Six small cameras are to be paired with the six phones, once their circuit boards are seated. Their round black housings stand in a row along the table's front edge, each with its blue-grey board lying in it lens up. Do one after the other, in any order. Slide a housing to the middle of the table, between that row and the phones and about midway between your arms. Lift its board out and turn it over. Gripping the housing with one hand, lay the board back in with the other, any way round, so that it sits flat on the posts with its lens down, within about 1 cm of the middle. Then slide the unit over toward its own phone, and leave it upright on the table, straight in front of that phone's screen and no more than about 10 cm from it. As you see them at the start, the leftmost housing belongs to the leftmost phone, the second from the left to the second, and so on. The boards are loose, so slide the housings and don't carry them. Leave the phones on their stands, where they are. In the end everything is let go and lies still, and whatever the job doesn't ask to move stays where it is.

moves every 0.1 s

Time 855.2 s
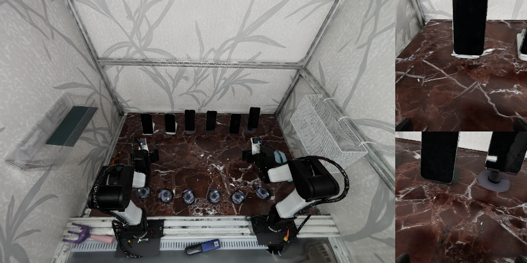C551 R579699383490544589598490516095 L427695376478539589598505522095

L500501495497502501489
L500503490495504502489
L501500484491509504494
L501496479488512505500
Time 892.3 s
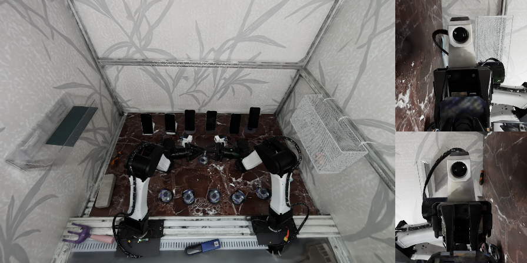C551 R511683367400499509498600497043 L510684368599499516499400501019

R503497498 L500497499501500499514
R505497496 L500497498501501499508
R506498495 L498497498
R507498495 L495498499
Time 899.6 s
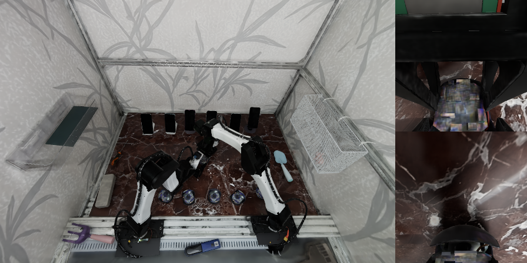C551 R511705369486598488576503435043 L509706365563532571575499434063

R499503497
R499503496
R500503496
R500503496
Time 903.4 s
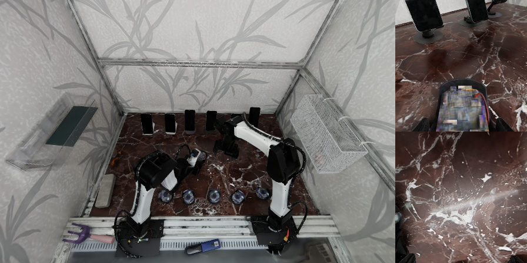C551 R539692361493599492596504473084 L504705370559530575579499439063

R535503491505474498500 L458504526498484499500
R528503496505477499500 L462504522498486499500
R526505496505478499500 L461504521498486500500
R527506495504478498500 L459504520498485500500
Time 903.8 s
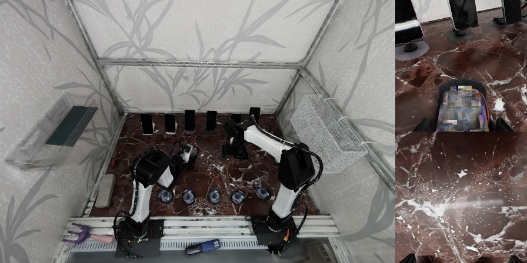C551 R548691357495600494600505494084 L493704377548530583587498451063

R526506494504479498500 L460504519498486500500
R527505494504478498500 L457504518498485500500
R528504493504478499500 L455504517498485500500
R526505494504479499500 L457504515498485500500
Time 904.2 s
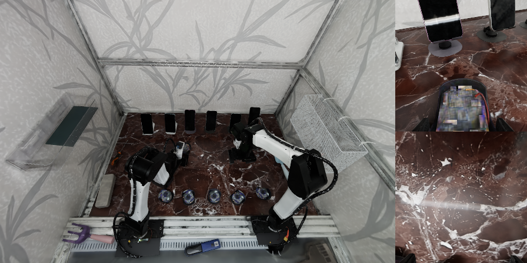C551 R556691353496600497599504511084 L482704382537530588592498462063

R527505494504478498500 L455504514498485500500
R527505493504477498500 L455504513498485500500
R526505493503478498500 L456504512498485499500
R525505491502478498500 L454504510499485499500
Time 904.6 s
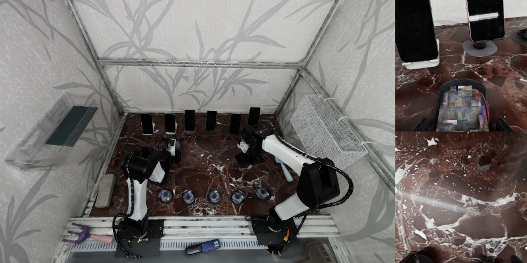C551 R566691349497600500595503531084 L467704387522530593597498478063

R523506490502477498500 L453504509499485500500
R521507489501478498500 L455504508499485500500
R519508485501478498500 L453504506498485500500
R517509484500477499500 L453504505498485499500
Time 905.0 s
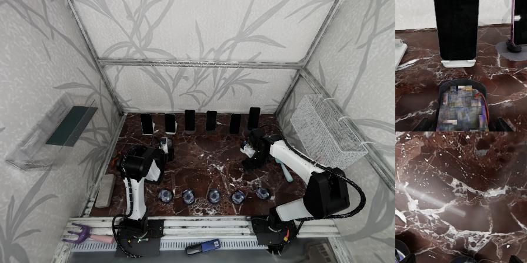C551 R573692344498600502587501549084 L454704389509530595600498492063

R514510483499478499500 L454504504498485499500
R514510481498478499500 L453504502499485499500
R514510478497478498500 L453504500499485500500
R514510477497479498500 L455504499499485500500
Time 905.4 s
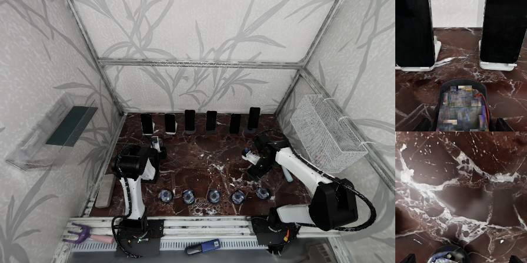C551 R577693338498600502577500564084 L442704390497530595600498504063

R515510474496477498500 L453507500497485500500
R517511470495476498500 L454510501496486500500
R514510474495479498500 L463511502495488500500
R514509475495479498500 L472511505495491500500
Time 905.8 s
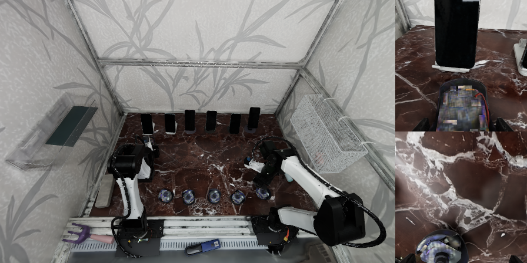C551 R582695330500600502561499579084 L428704391482530594598499519063

R513509476495479499500 L481512506495494500500
R513509476495480499500 L484513506495495499500
R509508481495484499500 L486513504495495499500
R507507483495486499500 L490511503496496499500
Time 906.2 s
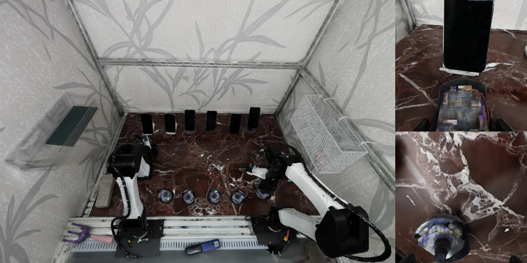C551 R586696326500600503548498588084 L425705393479531593598499522063

R506508484495487499500 L492509504497497499500
R507508484495489499500 L493508504497498500500
R507507485495489499500 L493507504497498500500
R506506486495490499500 L493507504497498500500
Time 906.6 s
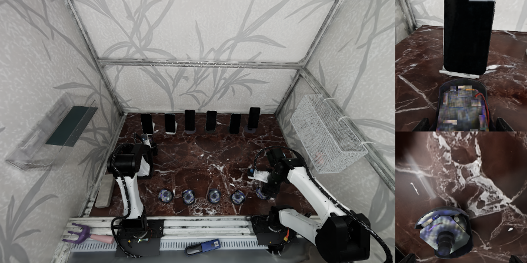C551 R587697323501600503539497592084 L425704394479530593598499522063

R506507486494491499500 L493507504497498500500
R504507486495491499500 L493507503497498500500
R504507487496491500500 L493508501497498499500
R502506489496493500500 L493509500497498499500
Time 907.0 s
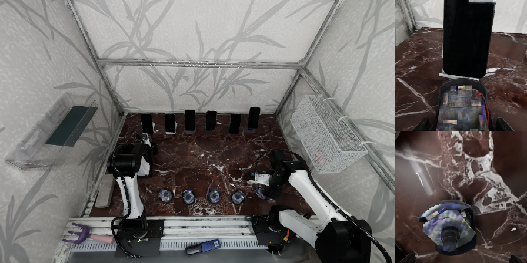C551 R589698321502600504531496595084 L425704395479529593598499522063

R502505491495495500500 L493509500496498500500
R500505492495497500500 L494509500497498499500
R500505492494498500500 L495508500497498499500
R500505493494499500500 L497506500
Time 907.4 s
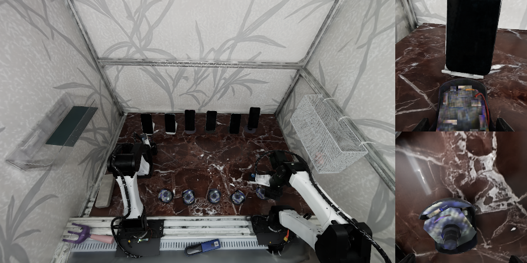C551 R589698320502600504529495596084 L424706395478532592597499523063

R500505493494499500500 L498503500
R500505494495499500500
R500503495497500500500
R500502497
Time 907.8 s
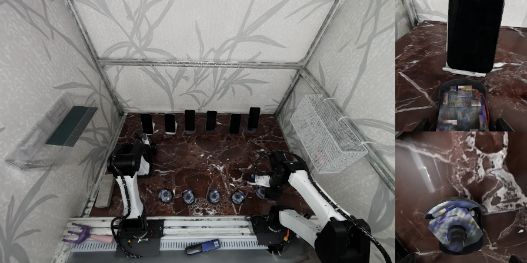C551 R589699319502600501528499596084 L423706395478533592597499524063

hold
hold
hold
hold
R501502503501498501500 L502498497500501501518
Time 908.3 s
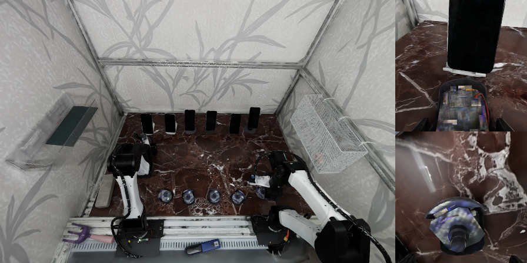C551 R589699319502600500528499596084 L423706395478533592597499524066

R501505505502495501500 L503497493500501501518
R503513505502490500500 L504495490500501501511
R504517505502486500500 L504493487
R503514506502487500500 L504490489
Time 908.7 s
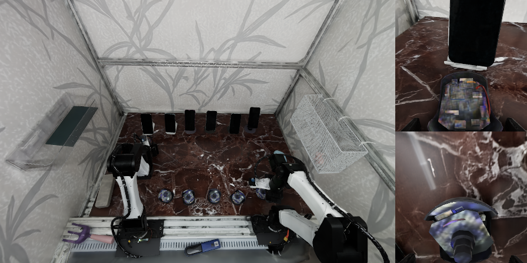C551 R591703317502600498521502598084 L423707393477534591597499524080

R502511508504490501500 L505485490
R500509509504492501500 L506484489
R500509508504495501500 L507486487
R499508508504496501500 L507488488
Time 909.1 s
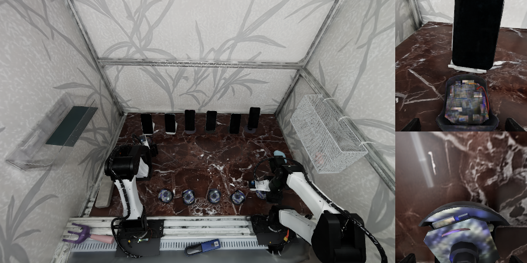C551 R591706317502600498515502599084 L423704391477533592597499525080

R499507508504497501500 L506491488
R499505508503497501500 L506494490
R499505505 L506495492
R499505503501499501500 L506496494
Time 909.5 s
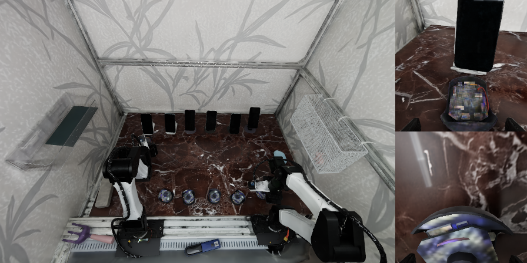C551 R592709318502600499512501599084 L423701389476531592597499525080

R498504501 L506497494
R498502503 L506498494
R498501504 L506499494
R498500505 L506500494
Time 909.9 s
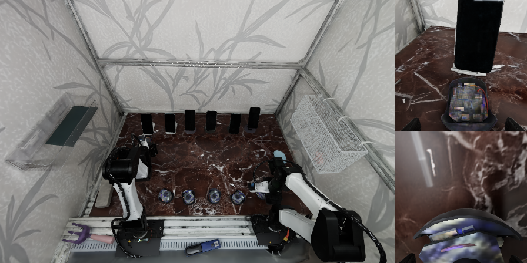C551 R592709317502600498512502599084 L423701389476531592597499525080

R498500505 L506500494
R498500505 L506500494
R498500504 L505500495
R498500504 L504500498
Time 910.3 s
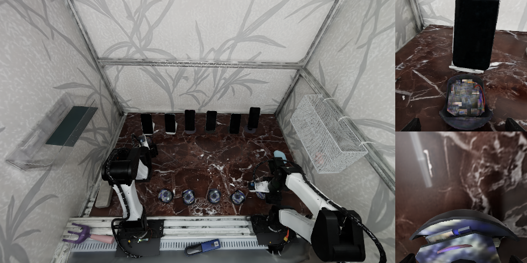C551 R592709318502600499512501599084 L424701388477532592597499524080

R499499503 L502500499
R499499502
hold
hold
